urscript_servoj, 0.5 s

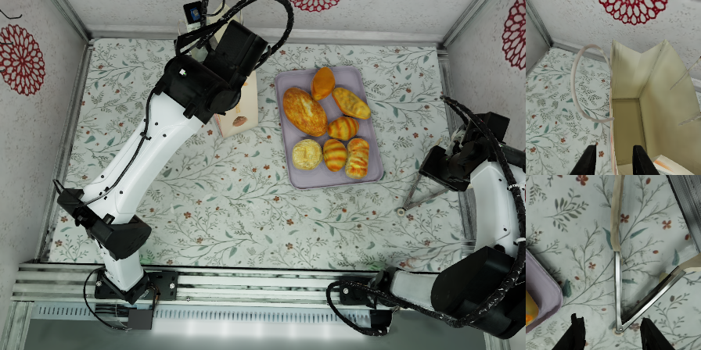R joints -23 88 66 -58 0 8, 286 -422 119, 21 -8 -97, -49 -87 -3, 44. L joints -37 115 128 -70 -42 -44, 440 118 320, 74 29 -61, 36 -93 -1, 29. Camera 35 1 874, 29 0 -96, 2 -100 1
servoj([-0.4023, 1.5277, 1.1469, -1.0039, -0.0023, 0.1327]) # right
rq_move(133) # right
servoj([-0.6390, 2.0039, 2.2369, -1.2170, -0.7344, -0.7747]) # left
rq_move(174) # left

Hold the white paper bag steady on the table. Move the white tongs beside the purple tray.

servoj([-0.4057, 1.5426, 1.1628, -1.0442, -0.0065, 0.1300]) # right
rq_move(134) # right
servoj([-0.6354, 2.0111, 2.2391, -1.2207, -0.7549, -0.7641]) # left
rq_move(177) # left
